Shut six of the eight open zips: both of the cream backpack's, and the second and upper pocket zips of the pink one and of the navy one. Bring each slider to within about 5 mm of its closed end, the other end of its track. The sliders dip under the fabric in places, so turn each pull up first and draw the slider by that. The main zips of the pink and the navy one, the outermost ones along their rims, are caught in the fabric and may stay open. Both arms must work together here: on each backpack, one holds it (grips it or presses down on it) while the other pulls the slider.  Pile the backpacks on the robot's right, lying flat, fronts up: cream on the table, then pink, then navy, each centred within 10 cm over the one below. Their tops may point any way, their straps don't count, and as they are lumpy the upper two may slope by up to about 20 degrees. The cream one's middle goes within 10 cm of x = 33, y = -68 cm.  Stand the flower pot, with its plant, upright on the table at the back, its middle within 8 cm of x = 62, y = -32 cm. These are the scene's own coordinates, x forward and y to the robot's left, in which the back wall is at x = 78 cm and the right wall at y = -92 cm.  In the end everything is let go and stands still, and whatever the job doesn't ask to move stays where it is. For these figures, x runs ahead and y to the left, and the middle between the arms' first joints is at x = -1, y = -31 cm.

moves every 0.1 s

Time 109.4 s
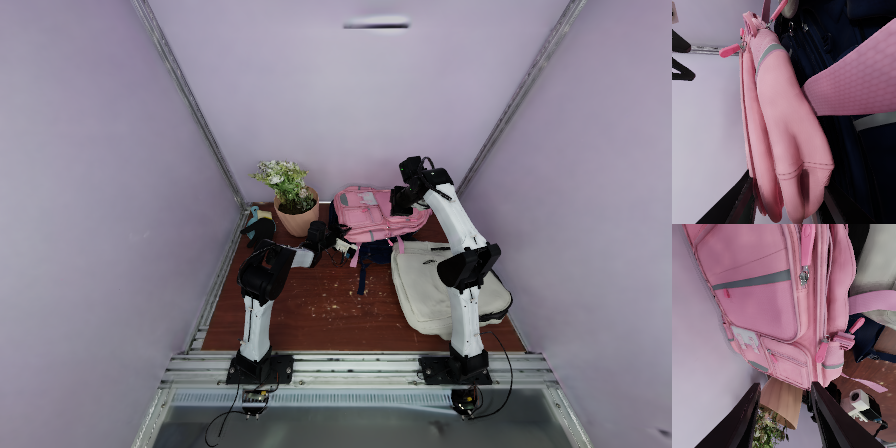C550 R551643387483589543493543410050 L511674383575526561480597483043

R517504475490500494500 L497504509499497500490
R517498475493500495500 L497504509499497500490
R527488466496493486500 L497504509499497500490
R536484460497487476500 L497504509499497500490
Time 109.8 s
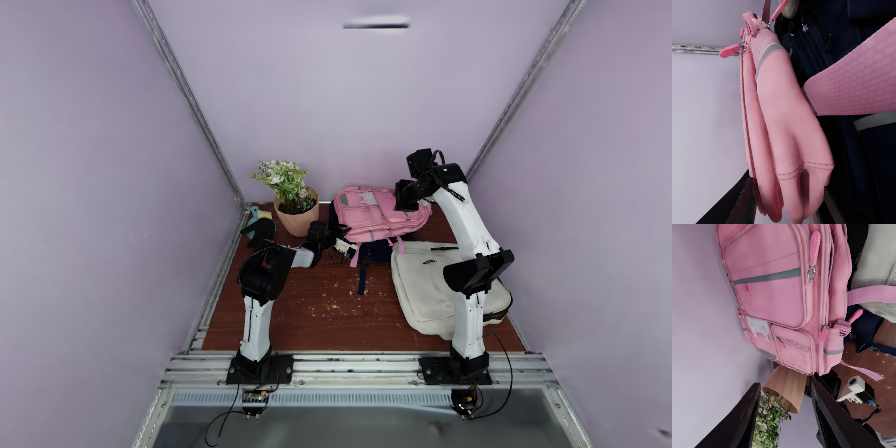C550 R553631383482584551495551414050 L511674383575526561480597484043

R549490452494479462500 L497504509499497500490
R558500447490474452500 L497504509499497500490
R563507442486470445507 L497492508501497498490
R565508439484468441507 L497481507503497495490
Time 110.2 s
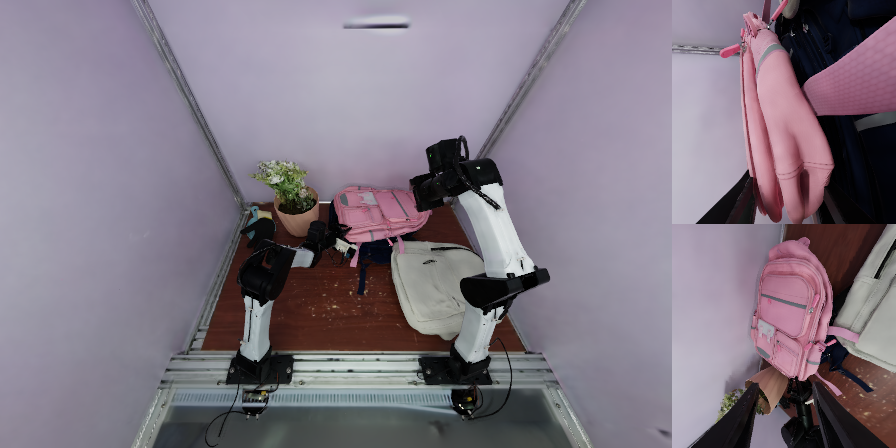C550 R564616371498581559530557424055 L511674383575526561480597484043

R566504440484467441506 L497470506505497493490
R567500441484466440500 L497460505506497491490
R566504442480465444505 L497450505508497490490
R565510442476464448500 L497446504508497489460
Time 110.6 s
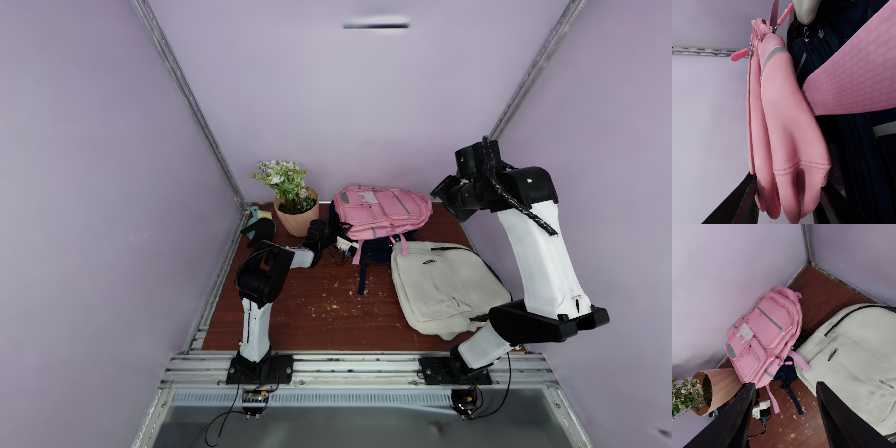C550 R579605354515574566573537442061 L513668382576521561484598486037

R562525441476466458511 L495445504509497488462
R557538438477466467509 L495443504510497488464
R549544436482465476512 L496436502512497487465
R541539440488463483508 L497427501514497485465
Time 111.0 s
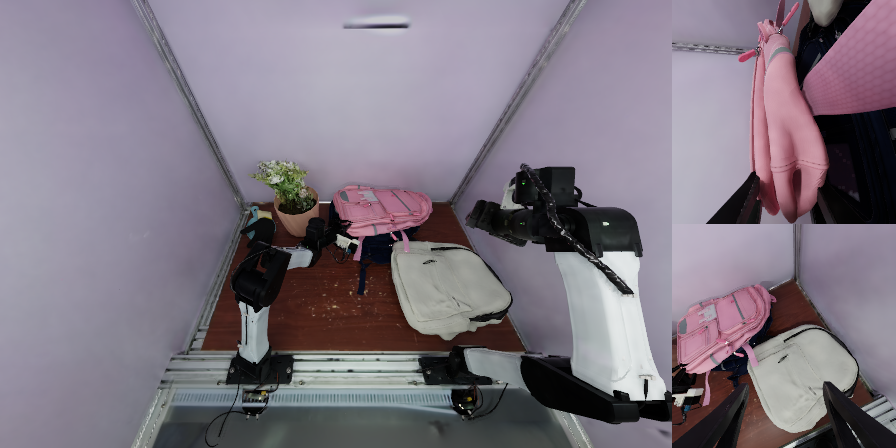C550 R599606333520572566591511461076 L512662382576517563489598486034

R535539445491460487512 L500423495516498484466
R530540450491458490509 L502421490518498484490
R513539472489464494505 L507423482519499485490
R494536490487469499500 L512422476520500485490
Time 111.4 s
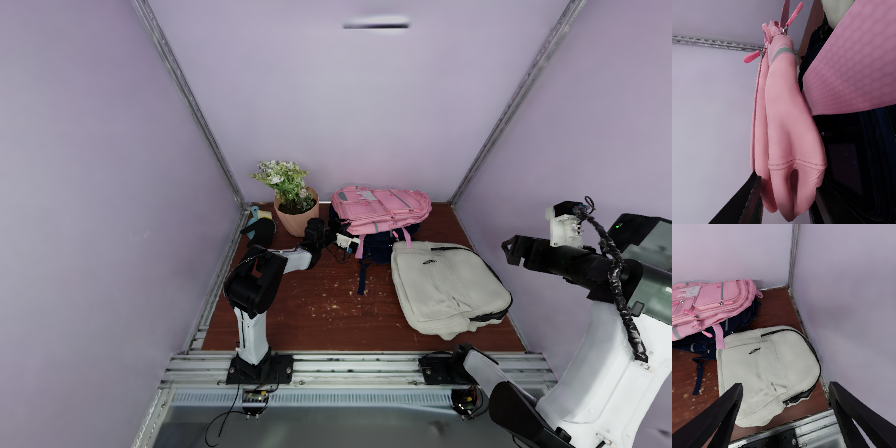C550 R613607316517565574598496480086 L512657378574515565492599485032

R482536502486475505500 L518425465520502485490
R488536500485485507500 L522427458520503486490
R493537497484492508500 L526431449519504486490
R496537496483495509500 L530434443518505486490
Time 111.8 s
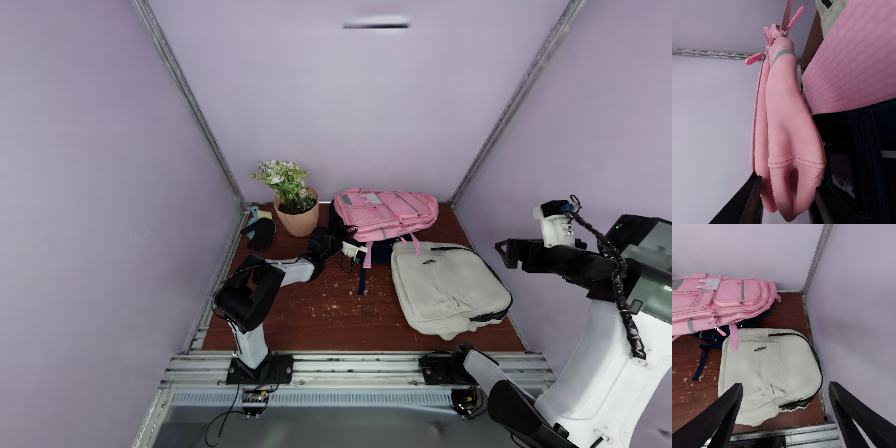C550 R609607318509564576600493495086 L518653366574513566493599489032

R498537496483497509500 L532439439517505486490
R498537496483497510500 L533443438515506486490
R498536495483497509500 L532447439513505486490
R498536495483498509500 L530449441512504485490
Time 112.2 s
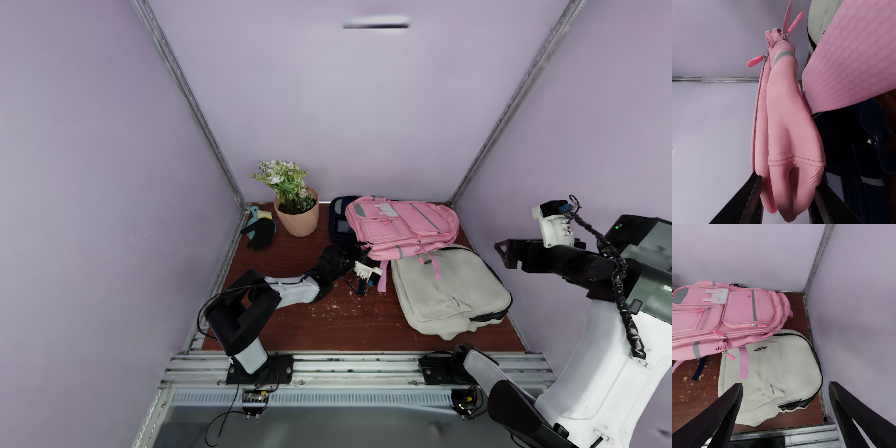C550 R609607318508564577600492496086 L530652344579512560490599493032

R499536495483498509500 L526447446512501484490
R499536495483498510500 L523445450512499483490
R499537495483498510500 L521444453511498482490
R499536495483498510500 L521444452510498481490
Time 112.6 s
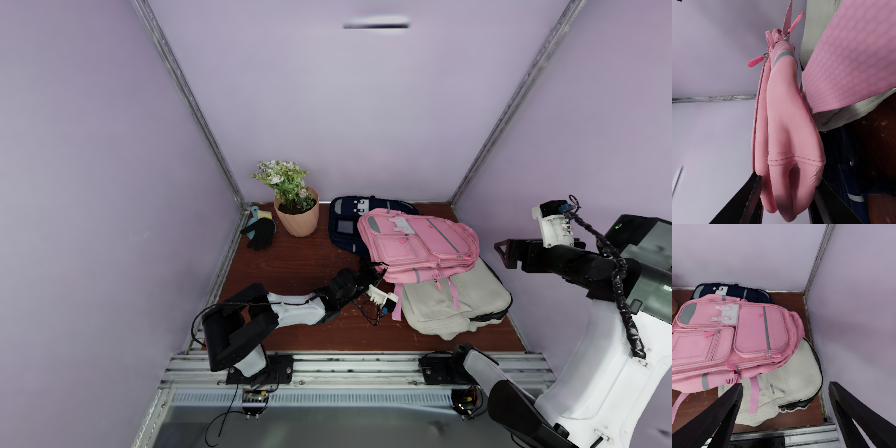C550 R609607318508564577600492496086 L539653325581513557487599496032

R499536495483498509500 L521443453509498481490
R499536495483499509500 L521442454508499480490
R499536494483499509500 L518441460508498479490
R500537494483499509500 L517442465507497479490
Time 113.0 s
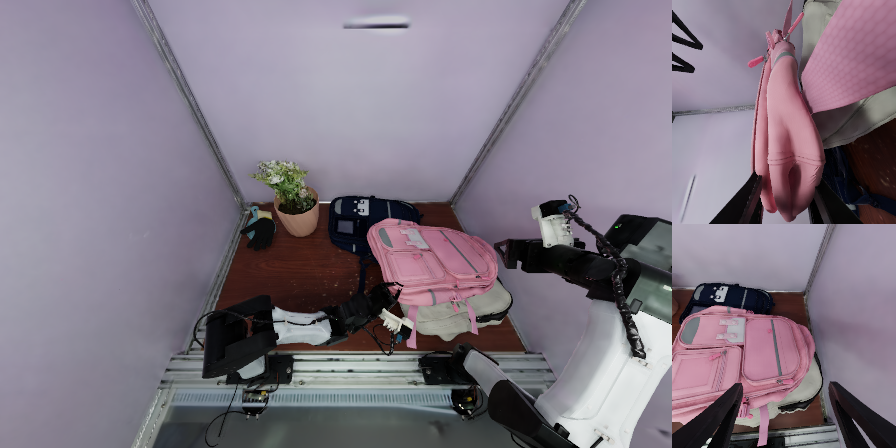C550 R609607318508564577600492496086 L546652309582512556486599499032

R500537495482499510500 L516444469506497479490
R500537495482499510500 L517444471506498479490
R500537495482499510500 L514444482505499479490
R500536494483499509500 L512444493505499479490
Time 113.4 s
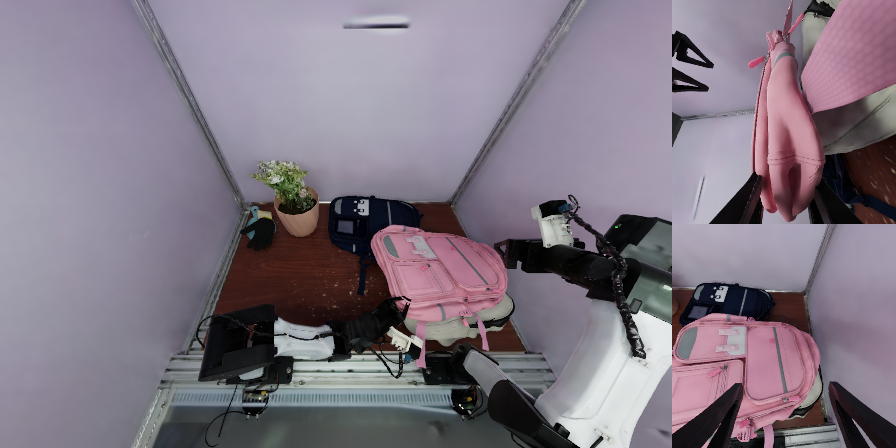C550 R609607318508564577600492496086 L549652299582511556485599501032

R500536494483499509500 L509445502504498479490
R500536494483499509500 L508446505504498479490
R500536495483499509500 L508446505504498479490
R500536495483499509500 L508446504504498479490
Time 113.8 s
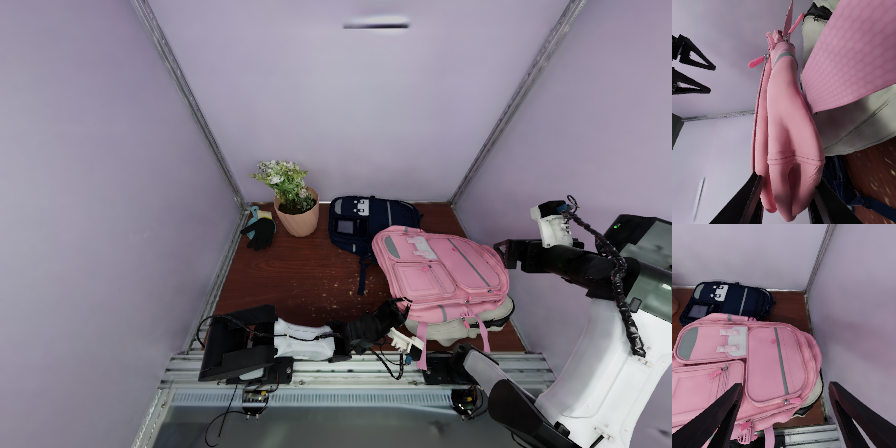C550 R609608318507565576600493497086 L550652299582511556485599501032

R499534494484499509500 L507446504504498479490
R499530493485499508500 L507446505504498479490
R498529493486499508500 L507446504504498479490
R497527492487499507500 L507446504504498479490
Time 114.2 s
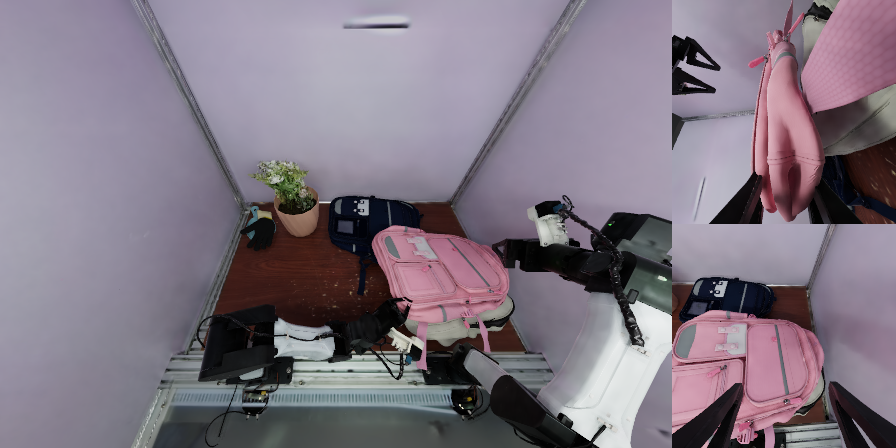C550 R610610319506567574600495497086 L550651299582511556485599502031

R497527492487499507500 L507446505504498479490
R497526492487499507500 L507447504504498479490
R497526492487500507500 L507447504504498479490
R497526492487500507500 L507447504504498479490
R498526492487500507500 L507447504504498479490
R498526492487500507500 L507447504504498479490
R498526492487500507500 L506448504504498479490
R498526492487500507500 L503450503503499480490
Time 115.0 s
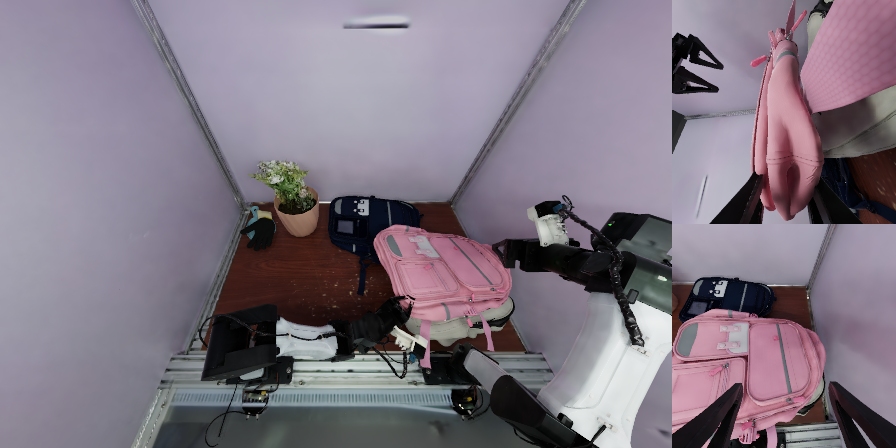C550 R610610319506567574600494498086 L551649299582509557487599502031

R498526492487500507500 L501455502503499481490
R498527492487500507500 L500458501503499482490
R498526492487500507500 L500459501503500482490
R498526492487500507500 L500459501503500482490
R498526492487500507500 L500459501503500482490
R498526492487500507500 L500459501503500482490
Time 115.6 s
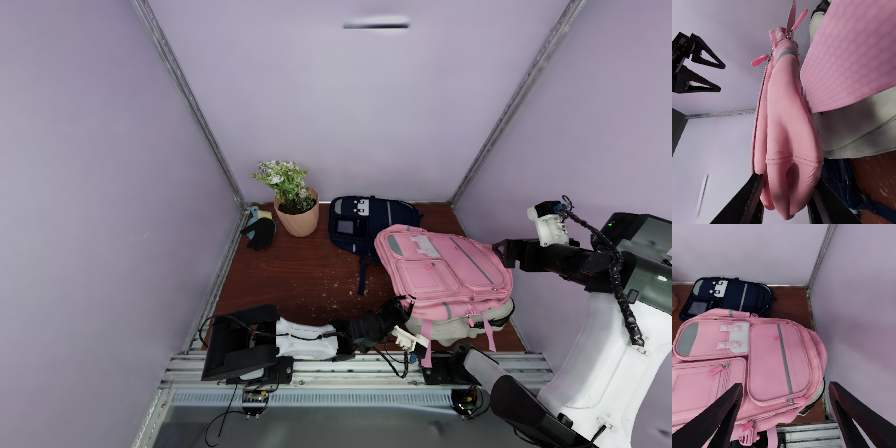C550 R610610319505568573600495498086 L552649299581509557488599502031

R498526492487500507500 L500459501503500482490
R498524492488500507500 L500459501503500482490
R497519492491500505500 L500460501503500482490
R497512493494500504500 L499463501503500484490
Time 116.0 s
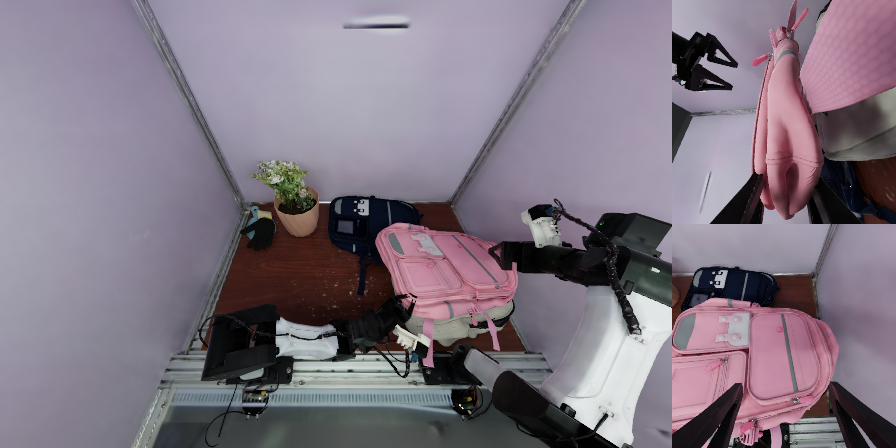C550 R609615319502573568600499499086 L552646300582505557492600503031

R497508493495500502500 L499468501502500486490
R497505494496500502500 L498474500502500488490
R497504494497500502500 L498477500502500490490
R498504495497500501500 L497478500502500490490
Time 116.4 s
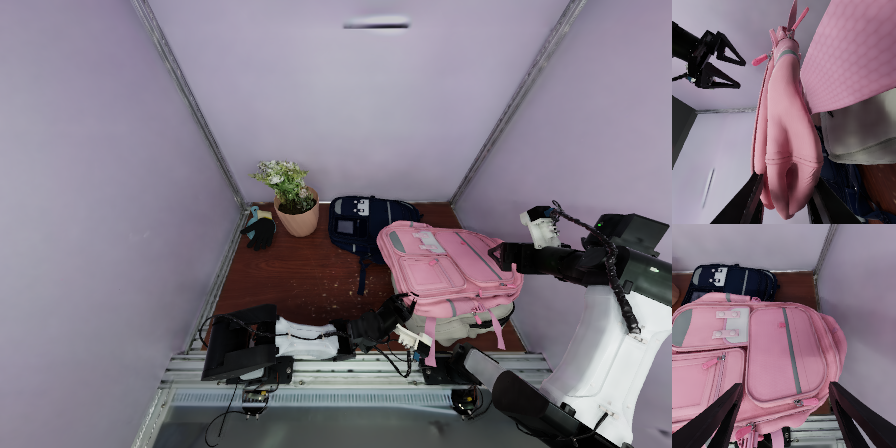C550 R609615318501574567600500499086 L552644300582503557495600503031

R498504495497500501500 L497478500502500490490
R498504495497500501500 L489487498501503491490
R498504495497500501500 L482495495501506492490
R498504495497500502500 L478507493500508494490
R498504495497500502500 L478514491500509496490
R498503496 L483517494500506496490
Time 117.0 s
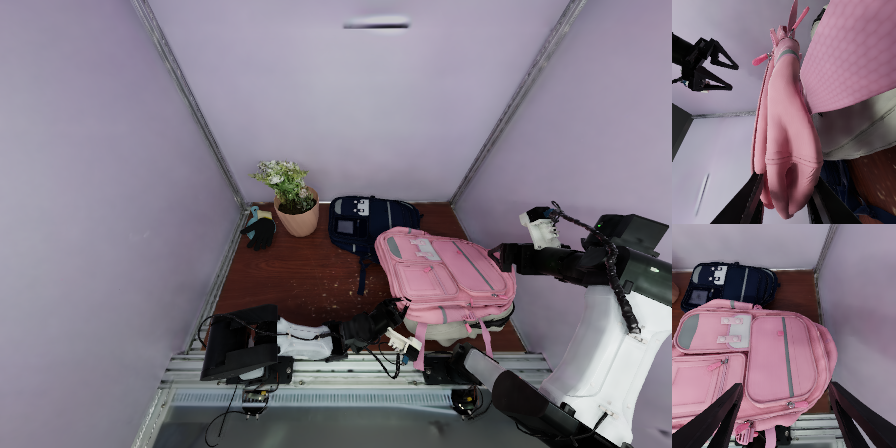C550 R609616318501574567600500499086 L548650298584505553493600503031

R498502497 L489520495499504496490
R498502498 L492530495499503499490
R499502498 L495541496498503501490
R499501498 L494547496498503504490
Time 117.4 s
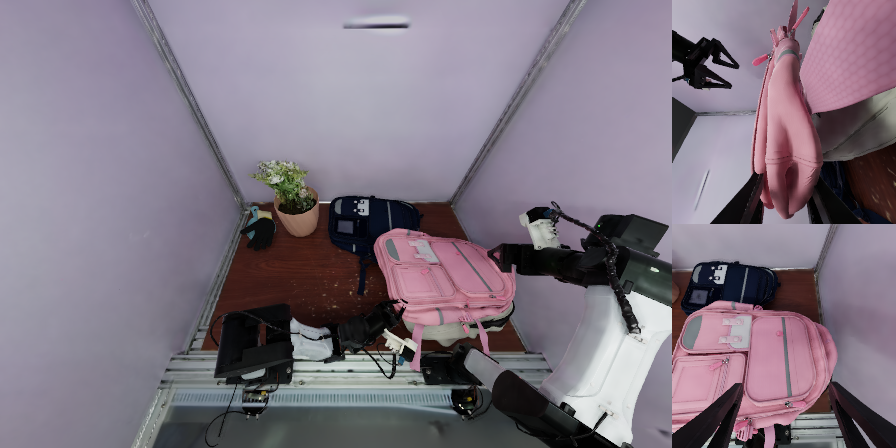C550 R609616318501575567600500499086 L548655298585500553497600504031

R499501498 L493553495497503508490
R499501498 L492557495497503510490
R498501498 L491559495496503512490
R498501498 L490557495496503513490
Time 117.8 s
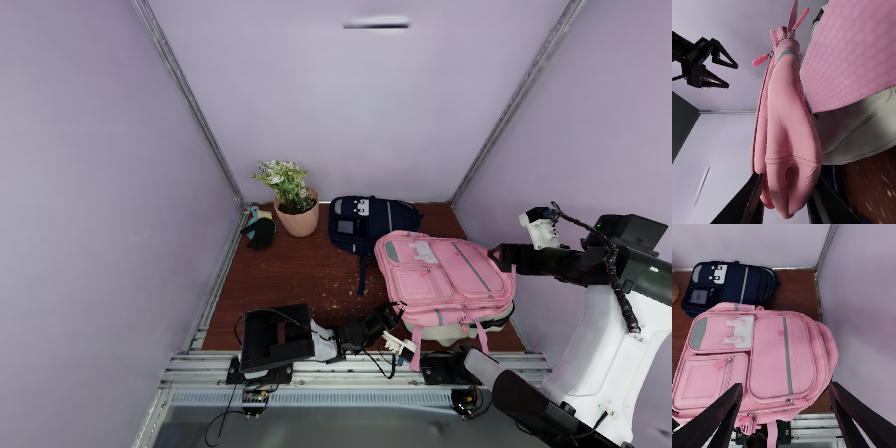C550 R609616318501575566600500499086 L548659298585496553501600505031

R499501498 L489558494495503515490
R499501497 L489559494495503516490
R499501498 L489561495495503517490
R498501498 L489559494494503518490
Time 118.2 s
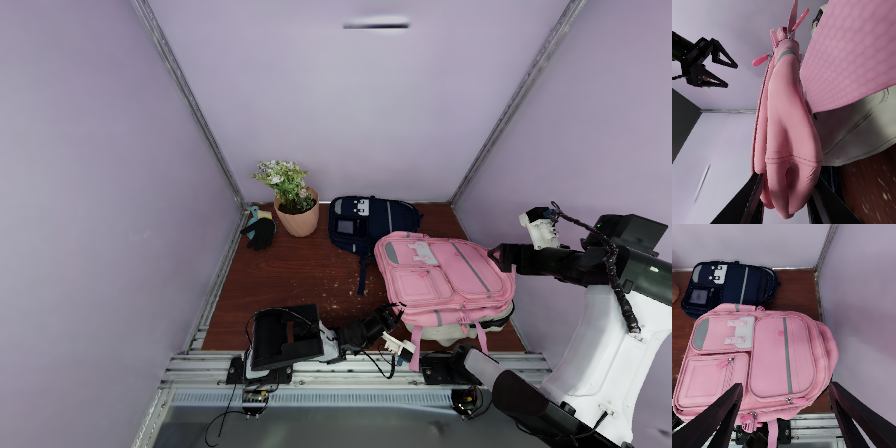C550 R609616318501575566600500499086 L549661298585495553503600506031

R498501498 L489560494494503519490
R499501497 L488562494494503520490
R499501497 L488564494494503520490
R499501498 L488566494494503521490
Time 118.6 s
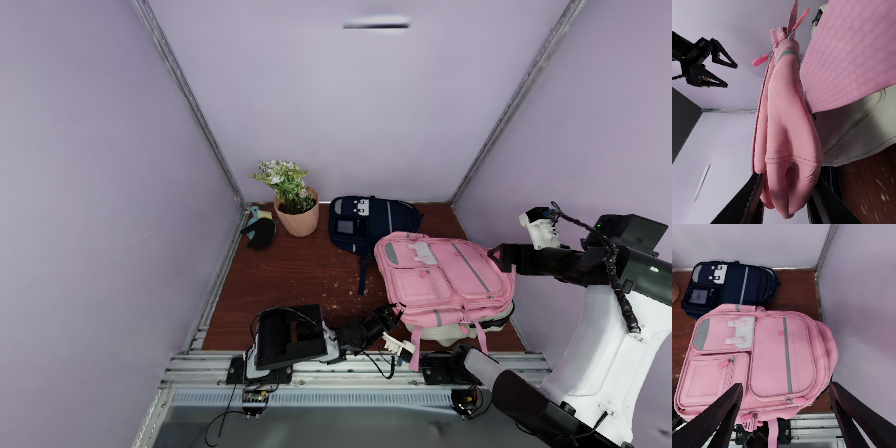C550 R609616318501575566600500499086 L549662298585494553503600506031

R498501498 L488567494494503521490
R498501498 L488565494493503521490
R499501498 L488564494493503522490
R499501497 L488563494493503522490
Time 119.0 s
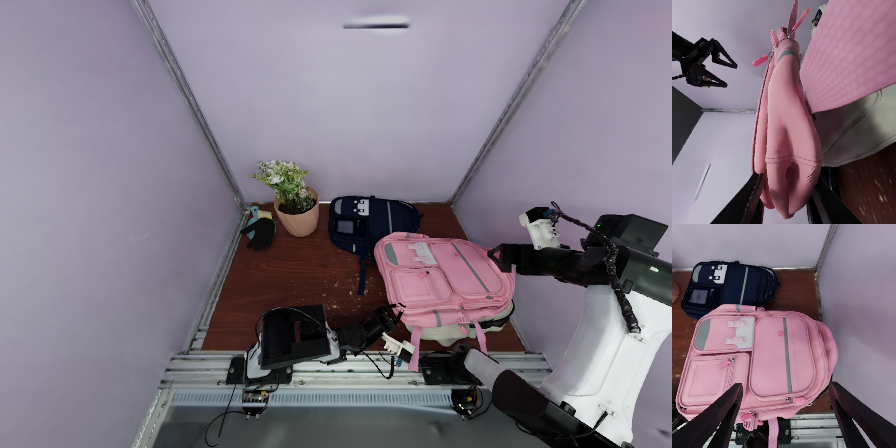C550 R609616318501575566600500499086 L549663298585493553504600507031

R499501498 L488563494493503522490
R498501498 L488563494493503522490
R498501498 L488563494493503522490
R499501498 L488563494493503522490
R499501497 L489561495493503522490
R499501498 L491559495493503522490
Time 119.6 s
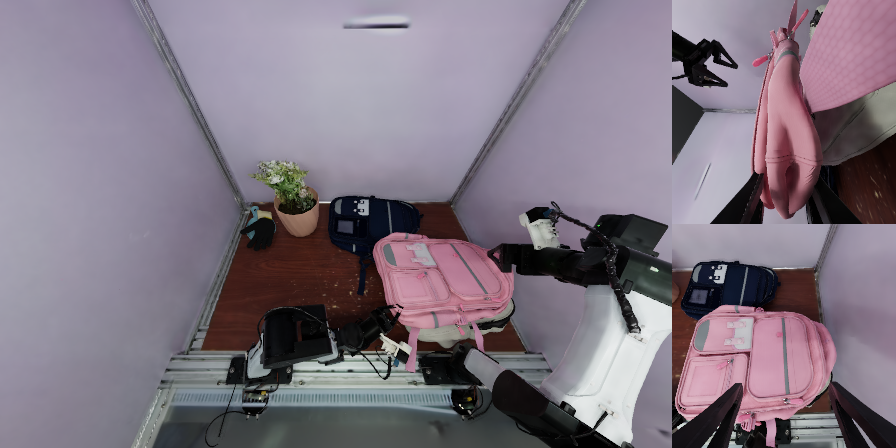C550 R609616318501575566600500499086 L547664298585493552505600507031

R499501498 L494556496493502522490
R498501498 L495555496493502522490
R499501498 L495555496493501522490
R498501498 L495555496493501522490
R499501498 L495555497493501522490
R498501498 L495555498493501522490
R499501497 L495555498493501522490
R499501498 L495554497493501521490
R499501498 L495554497493501521490
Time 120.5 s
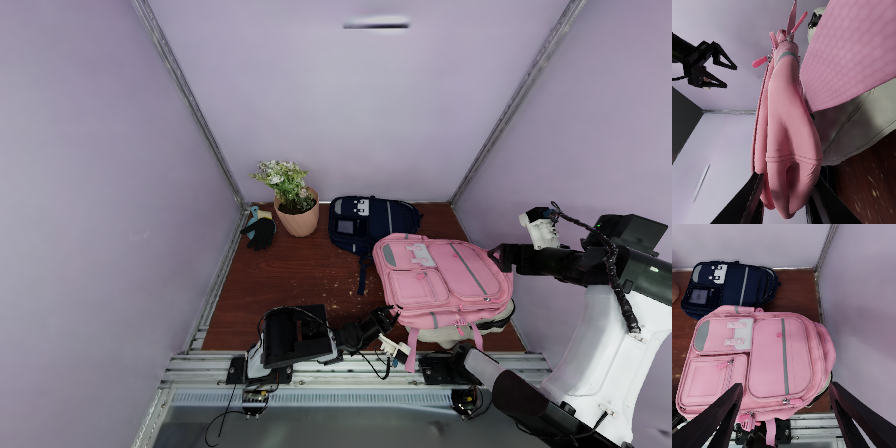C550 R609616318501575566600500499086 L547665298586493551504600507031

R498501498 L495554497493501521490
R498501498 L495554497493501521490
R498501498 L495554497493501521490
R499501497 L496551498493500521490
R499501497 L496550498493500521490
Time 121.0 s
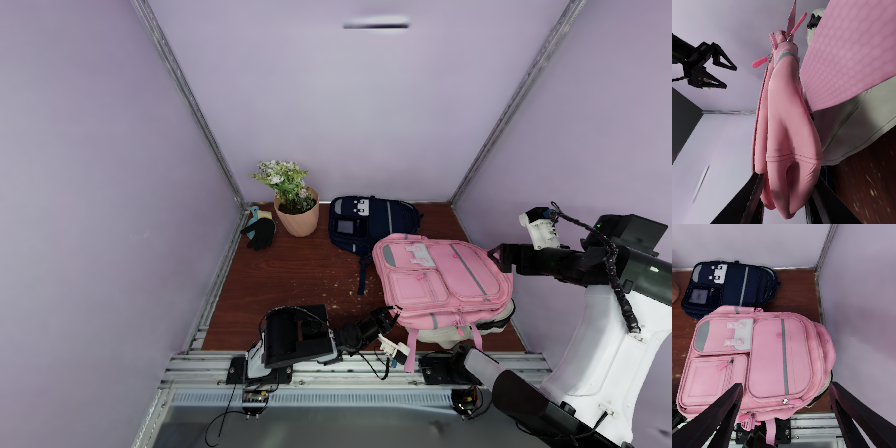C550 R609616318501575566600500499086 L547665297586493551504600507031

R499500498 L496550498494500521490
R499500498 L496550499494500520490
L496550500494500520490
R502509494496514507491 L495553500493500521490
R505518489493529514491 L496555499492500522490
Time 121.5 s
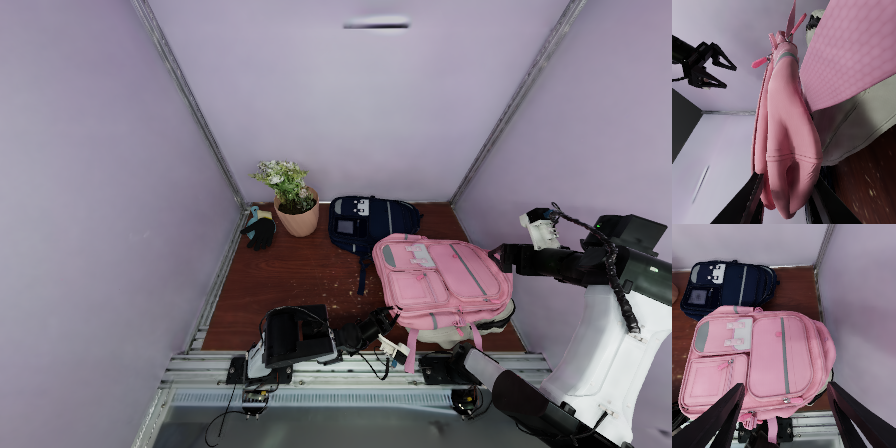C550 R609617317502576564600503493080 L547666297586493550504600507031

R508526484490541520485 L496558499492500524490
R510528483490547523490 L496561499491500525490
R513528483490551524485 L496561499491500524490
R513529482489552525490 L496561499491500524490
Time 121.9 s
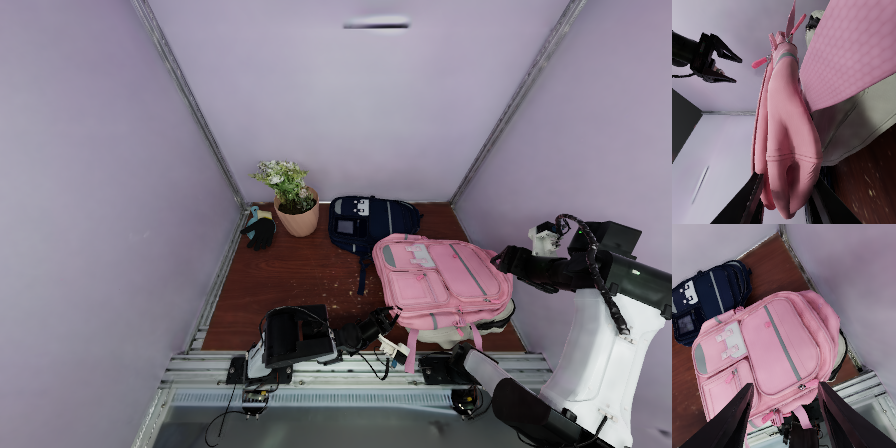C550 R612626312510584553586520453061 L547666297586494550504600507031

R511530481488552525485 L495560499491500524490
R510531480488552525490 L495560499491500524490
R510534479487553526485 L495560499491500524490
R509534478487553526490 L495560499491500524490
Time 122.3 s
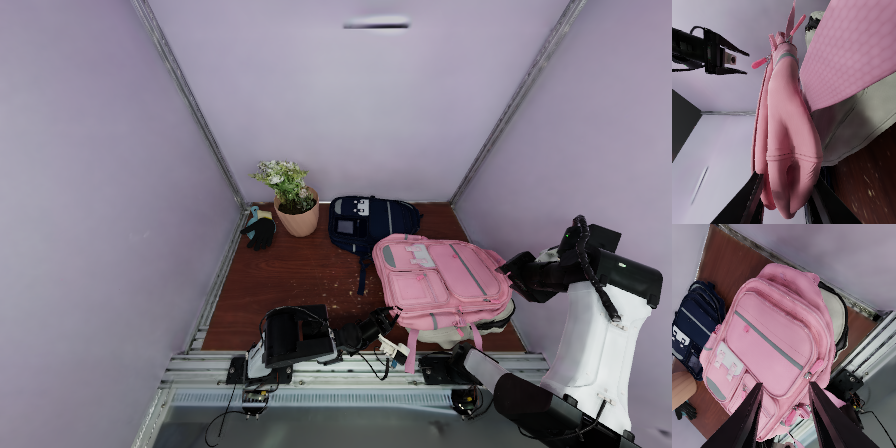C550 R615634308511592538547529417042 L547666297586494550503600506031

R508535478486551525486 L495560499492500524490
R505535479486548524491 L495559499492499524490
R501536482483535519495 L495558499492499524490
R498537484481521516500 L495557500493499524490
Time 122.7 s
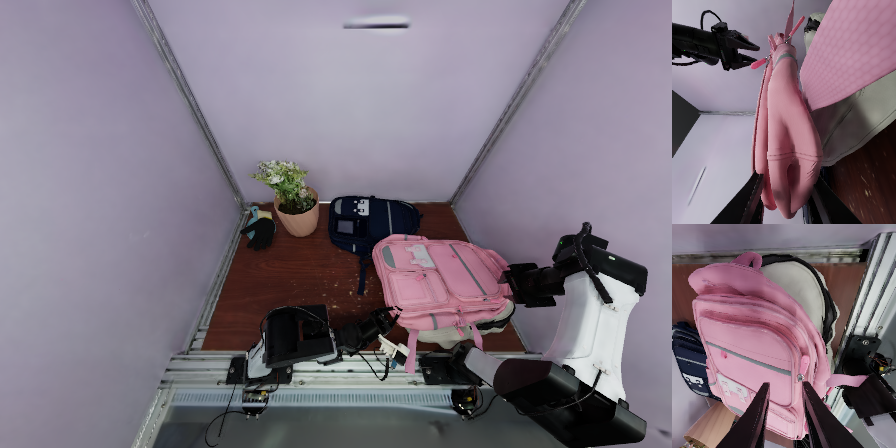C550 R617645304502598522503522402031 L547666297587495550503600505031

R497526488485511511500 L495557500493499524490
R497514489490506506500 L495556500493499524490
R497504491495504502500 L495556500494499524490
R497502491496503501500 L495556500494499524490
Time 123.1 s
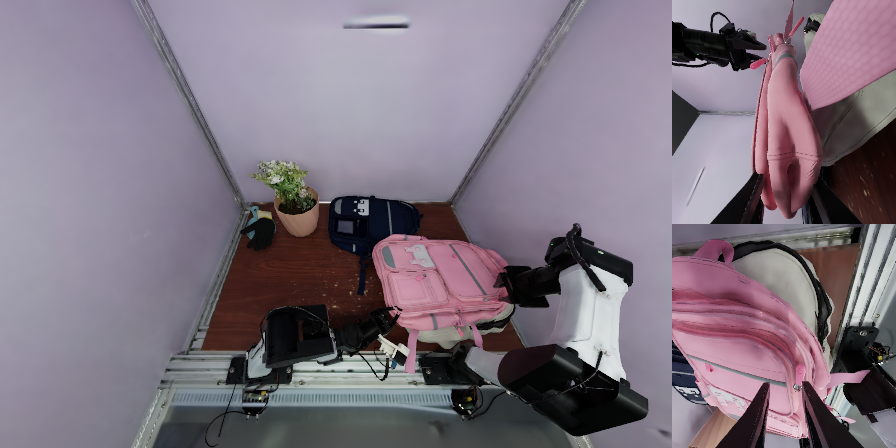C550 R617649303497599515497515401031 L547667297587495550503600504031

R497502492496502501500 L495556500494499524490
R497502492496502501500 L495555500494499524490
R497502492496502501500 L495555500494499523490
R498502492496502501500 L495555500494499523490
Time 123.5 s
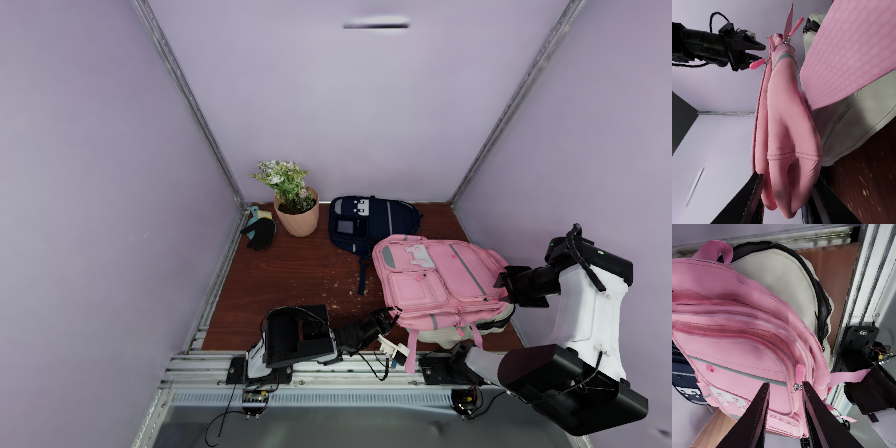C550 R617649303498599515496515401031 L547667297587495550503600504031

R498502492496501501500 L495555500494499523490
R497502492496501501500 L495554500494499523490
R497502492496501501500 L495554500494499523490
R497502492496501501500 L495553500494499523490
R498502492496501501500 L495553500494499523490
R498502492496501501500 L495553500494499523490
R497502492496501501500 L495552500494499523490
R497502492496501501500 L495552500495499523490
R497502492496501501500 L495551500495499523490
R498502492496501501500 L495551500495499522490
R498502492496501501500 L495551500495499522490
R498502492496501501500 L495551500495499522490
R497502492496501501500 L495550500495499522490
R497502492496501501500 L495550500495499522490
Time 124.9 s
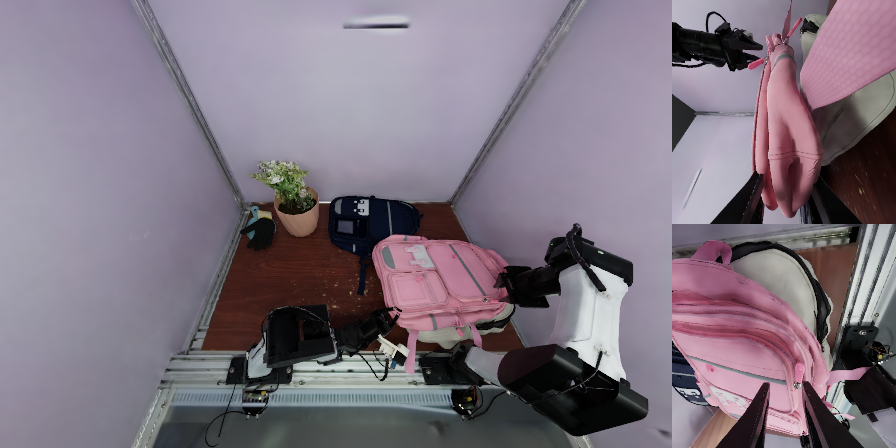C550 R617650303498599515496514401031 L547668297587497550502600504031

R497502493497501501500 L495549500495499522490
R497502493497501501500 L495549500495499522490
R497502493497501501500 L495549500495499522490
R497501494 L495549500497499522490
R497501493497501501500 L495548500499499523490
R497501494 L495548500500500524490
R498501494 L495547500502500525490
R498501494 L495547500503500526490
R498501494 L495547500504500526490
